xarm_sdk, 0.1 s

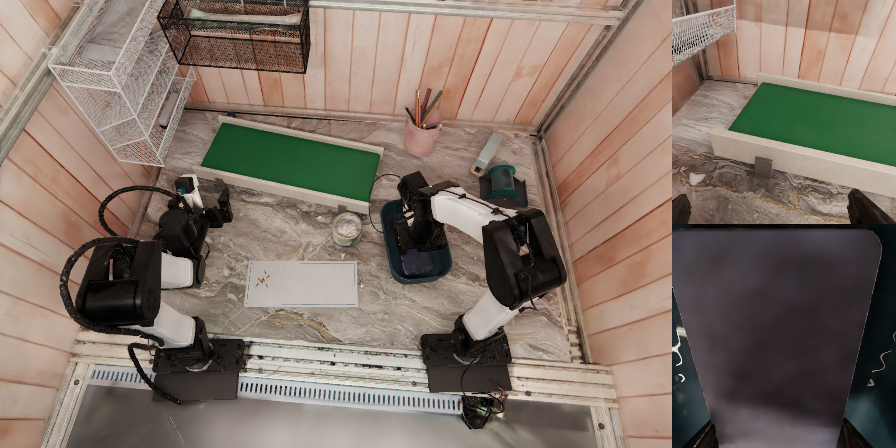R 244 -217 33, -3 -1 -100, 12 -99 1, 71. L 375 305 118, 97 -6 -22, -5 -100 7, 93. Camera -151 0 942, 46 -2 -89, -3 -100 0
right.set_servo_cartesian([243.6, -216.5, 33.2, 179.7, 1.8, 6.8])
right.set_gripper_position(643)
left.set_servo_cartesian([375.2, 305.4, 118.3, 161.7, -76.5, 15.3])
left.set_gripper_position(850)

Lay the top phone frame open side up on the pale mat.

right.set_servo_cartesian([241.1, -215.9, 78.6, 180.1, 1.8, 7.0])
right.set_gripper_position(526)
left.set_servo_cartesian([375.2, 305.4, 118.4, 161.6, -76.5, 15.3])
